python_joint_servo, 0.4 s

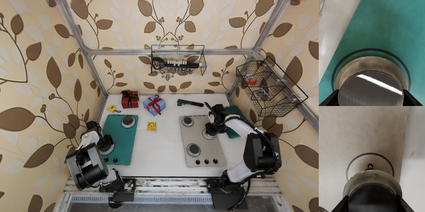R joints 4 92 61 -49 2 1, 309 -287 80, 16 -2 -99, 4 -100 2, 62. L joints 29 81 43 -40 1 0, 225 429 51, 18 9 -98, 48 -88 0, 79. Camera -117 54 888, 63 1 -78, 1 -100 -1
right.servo_j([0.065, 1.609, 1.062, -0.857, 0.035, 0.025])
right.gripper.move(0.062)
left.servo_j([0.509, 1.413, 0.743, -0.693, 0.009, 0.007])
left.gripper.move(0.079)

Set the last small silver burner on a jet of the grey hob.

right.servo_j([0.058, 1.607, 1.043, -0.805, 0.011, 0.005])
right.gripper.move(0.051)
left.gripper.move(0.071)
